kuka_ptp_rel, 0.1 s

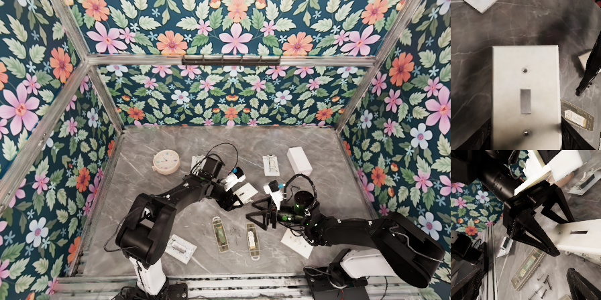R joints 34 78 15 46 -35 29, 218 -38 141, 32 92 -24, 69 -40 -60, 91. L joints -33 103 63 -21 37 17, 290 9 91, 1 -69 -72, -86 -38 35, 66. Camera -108 106 923, 61 -8 -79, -11 -99 2

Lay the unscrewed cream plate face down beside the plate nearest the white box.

R: PTP_REL {A1 -0.01, A2 -0.14, A3 -0.99, A4 3.54, A5 1.45, A6 4.39}
R: GRIP(91.7)
L: PTP_REL {A1 0.50, A2 -1.18, A3 -1.42, A4 2.41, A5 2.54, A6 -3.93}
L: GRIP(25.4)
